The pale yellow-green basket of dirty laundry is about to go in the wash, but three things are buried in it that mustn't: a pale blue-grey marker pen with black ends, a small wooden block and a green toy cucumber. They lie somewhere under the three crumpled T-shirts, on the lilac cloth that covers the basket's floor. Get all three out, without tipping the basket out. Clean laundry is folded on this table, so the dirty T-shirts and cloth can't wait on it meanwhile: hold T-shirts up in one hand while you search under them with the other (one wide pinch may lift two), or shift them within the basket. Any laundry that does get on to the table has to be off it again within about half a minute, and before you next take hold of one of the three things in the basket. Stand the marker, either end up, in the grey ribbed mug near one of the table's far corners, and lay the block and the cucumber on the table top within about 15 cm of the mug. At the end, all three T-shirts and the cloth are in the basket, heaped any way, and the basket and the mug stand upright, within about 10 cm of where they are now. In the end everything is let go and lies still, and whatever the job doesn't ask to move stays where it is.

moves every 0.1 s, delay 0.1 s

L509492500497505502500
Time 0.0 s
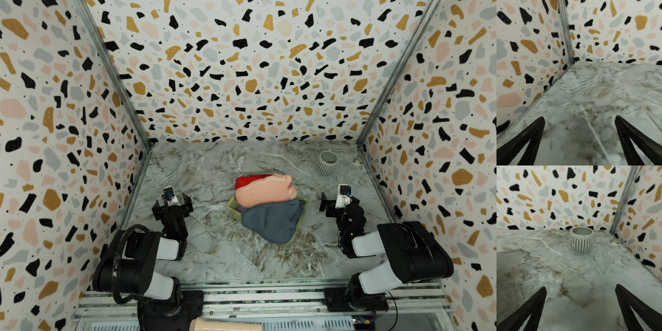C550 R589696377507525597600493495094 L422694370458523588591509541095

L518485500494511504500
L527474501491517506500
L535470504488522508500
L539475504484524509500
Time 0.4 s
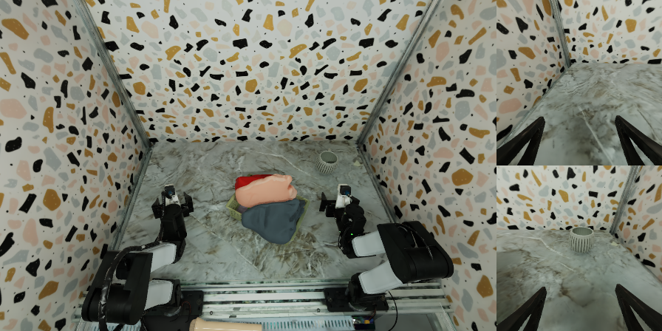C550 R589696377507525597600493495094 L427685369467523591594513531095

L541483501480525510500
L541488499478526511500
L541486497478526511500
L541483496480526511500
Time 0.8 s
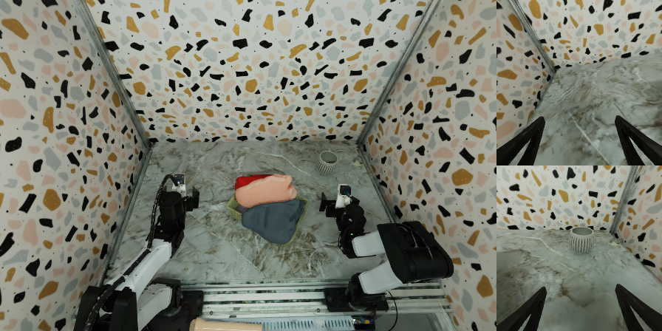C550 R589696377507525597600493495094 L438676371485536592597524506095

L541480495481527510500
L541479493482527510500
L541480493482527510500
L544486493482527510500
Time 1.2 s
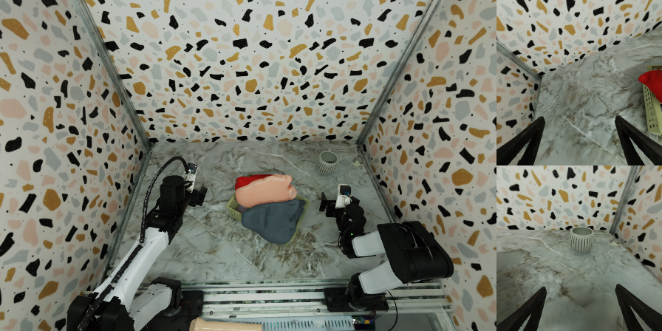C550 R589696377507525597600493495094 L450667372504549587592532479095

L544490492482526509500
L545494491483526509500
L546495490483526509500
L547497491484526509500
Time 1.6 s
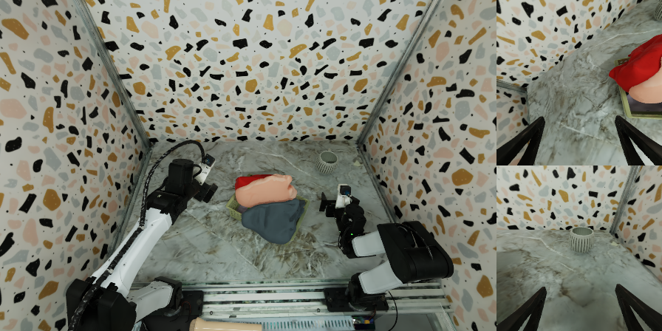C550 R589696377507525597600493495094 L463663372519564575581533451095

L548498491484526509500
L547499490485525508500
L547500489485525508500
L546499489485525508500
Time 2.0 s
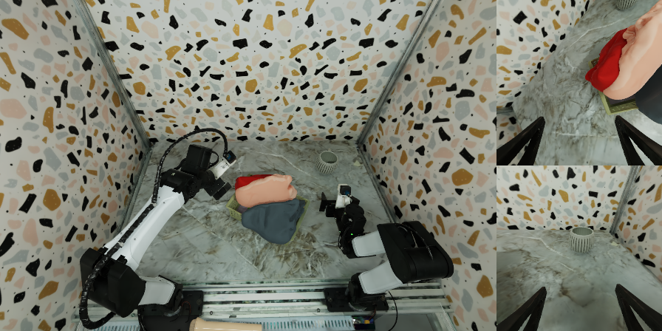C550 R589696377507525597600493495094 L478663373529576558563531429095

L546499489485525508500
L545499488484525508500
L542500486484524508500
L529501485487518506500
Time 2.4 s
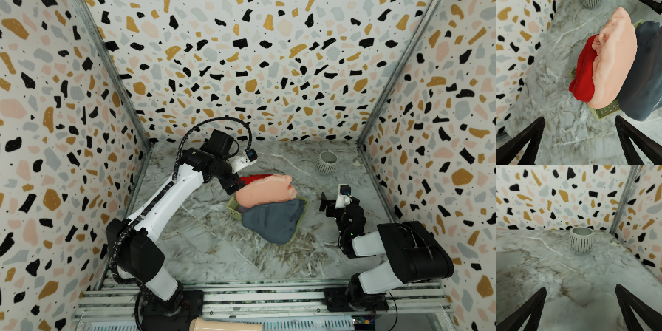C550 R589696377507525597600493495094 L494662374534585541542525413095

L524502484488517505500
L520502483488515505500
L522499487489515504500
L520501487490513504500
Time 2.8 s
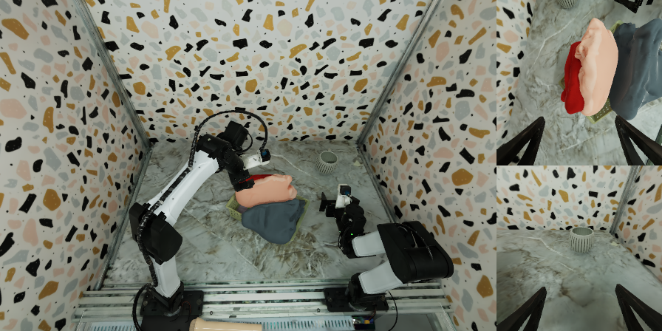C550 R589696377507525597600493495094 L502661374535589529529519406095

L515502485490511503500
L512502485491510503500
L511501486492509502500
L510501487492508502500
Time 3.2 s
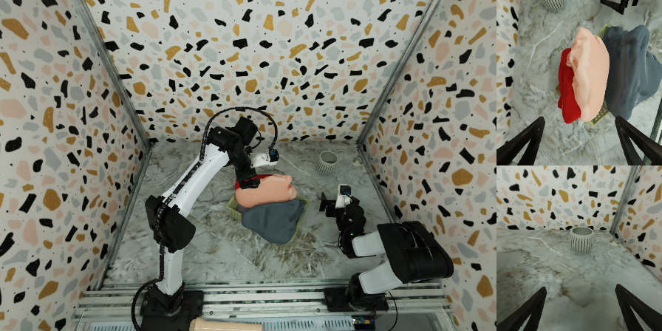C550 R589696377507525597600493495094 L506661373534592522520515403095

L510502487492508502500
L510502488492507502500
L508502487493506501500
L505502487493505501500
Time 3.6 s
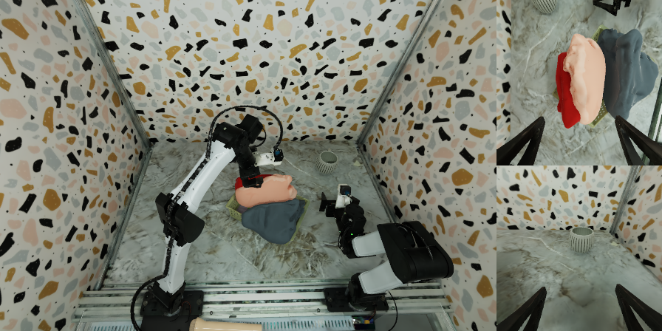C550 R589696377507525597600493495094 L509661374533593517515513402095

L502502487494504501500
L502501489495503500500
L502502489495503500500
L503502490496503499500
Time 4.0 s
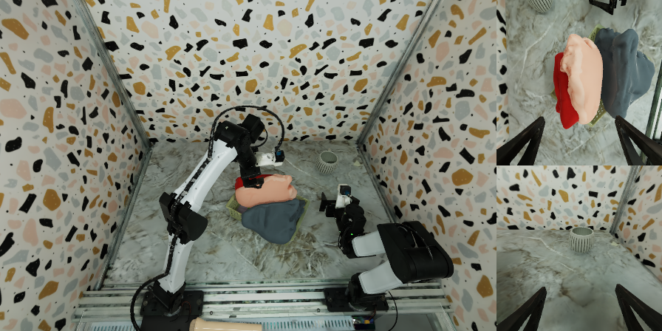C550 R589696377507525597600493495094 L509661372532593515514511402095

L503501492497502499500
L502501495
L501501497
L499501498
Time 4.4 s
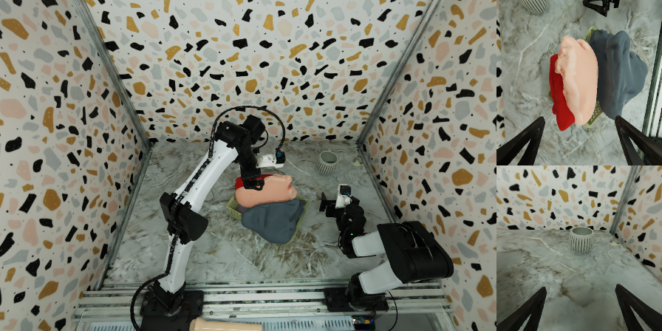C550 R589696377507525597600493495094 L510661371534593512512508401095

hold
hold
hold
L500497501
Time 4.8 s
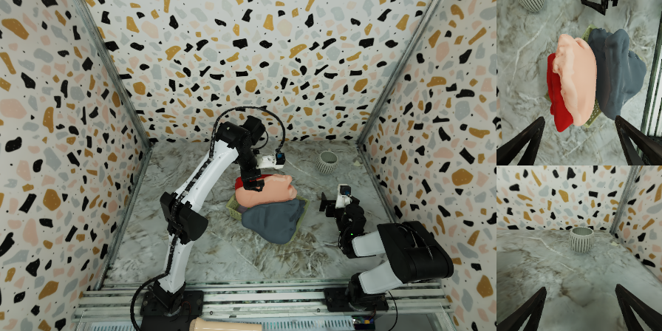C550 R589696377507525597600493495094 L510663370533594511512507401095

L500497501
L500497501
L508507509502503500500
L515516518503506499500
L517519520503506499500
L521530523502506500500
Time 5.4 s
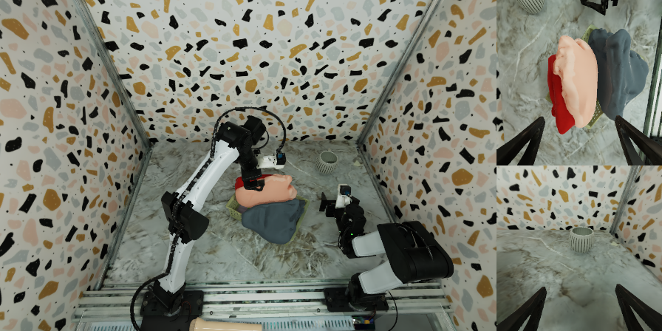C550 R589696377507525597600493495094 L512665373534594511508508401095

L523534522501507501500
L520526519502506500500
L517530512499504502500
L513534505496502504500
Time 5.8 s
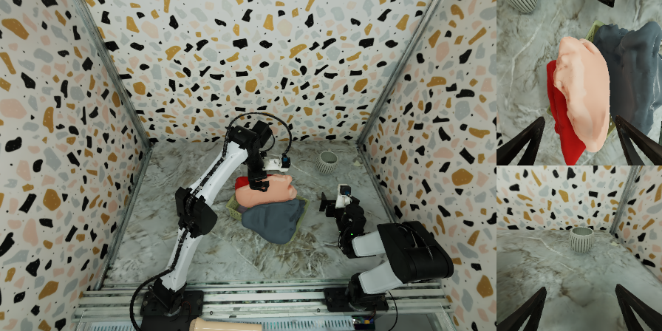C550 R589696377507525597600493495094 L516675377532594508503507400095

L512539502495501505500
L512545502494501505500
L510545502496500504500
L508546503497499503500
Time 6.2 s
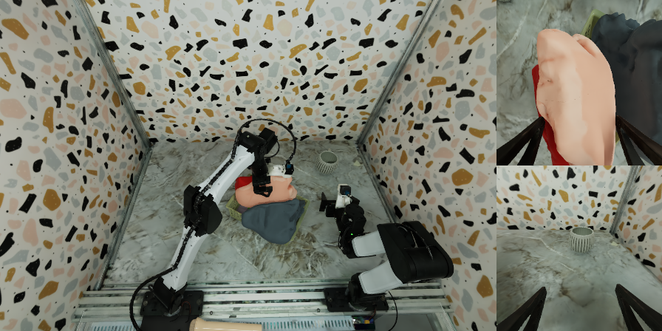C550 R589696377507525597600493495094 L520685376528596502500502400095

L506534504
L506515506
L502507511504498500500
L500505510504498501500
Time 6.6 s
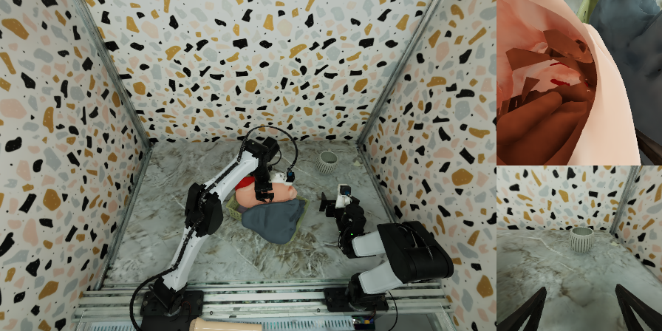C550 R589696377507525597600493495094 L521692375528596497499497400095

L500505509504498501500
L499504509504498501500
L499504509504498501460
L500503509503498501460
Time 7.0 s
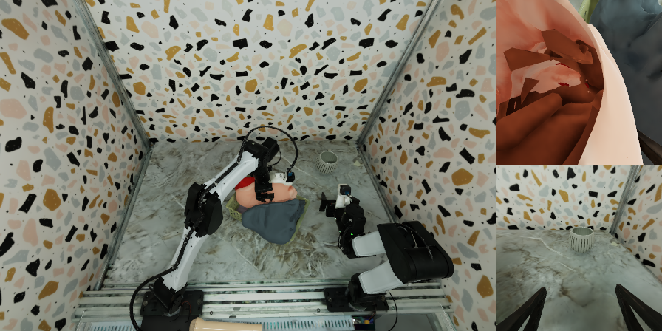C550 R589696377507525597600493495094 L521693374528596497500496400076

L501503511504498501460
L499503510503499501460
L499503508502499501460
L498505506501500501469
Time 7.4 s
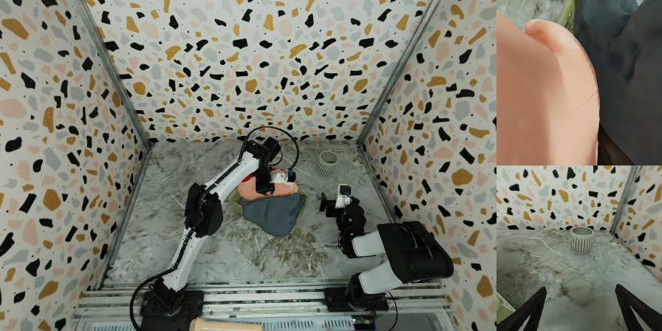C550 R589696377507525597600493495094 L522692376528596501501501400027

L496507503500500502474
L497506502499500502475
L497506502499500501476
R498497501497495498500 L498490502502500499490
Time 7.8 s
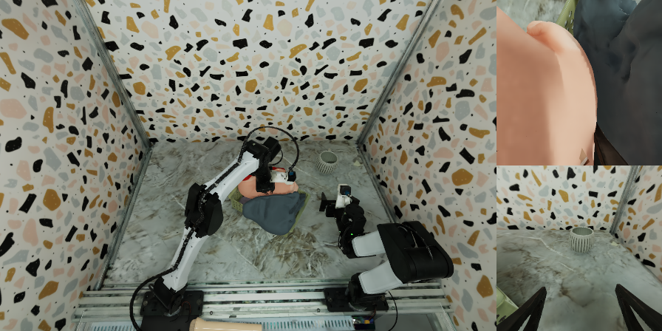C550 R589696377507525597600493495094 L522692376528596501501501400025

R496494502494490496500 L498474502504500496490
R496493503494491497500 L498473502505500496490
R493490505493487496500 L498459502507500494490
R489496504488483494500 L499445501510500492490
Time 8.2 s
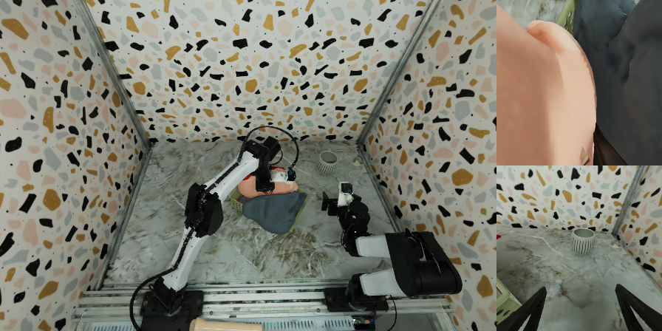C550 R589693378501527596600490502094 L522692376528596501501501400023

R491499502488485495500 L499443501510500492490
R489497501488483494500 L499431501512500489482
R487500499485481494500 L499421495512501487500
R490502498488485495500 L501428488509502489500
